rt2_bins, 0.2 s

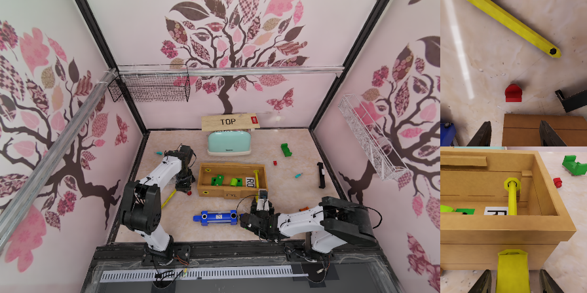R 214 -120 60, 91 -9 -41, -8 -100 4, 45. L 281 237 81, 0 -1 -100, 100 0 0, 45. Camera -128 71 888, 64 -1 -77, -2 -100 -1

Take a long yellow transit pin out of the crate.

0 128 128 127 128 127 129 127 128 128 128 128 128 128 128
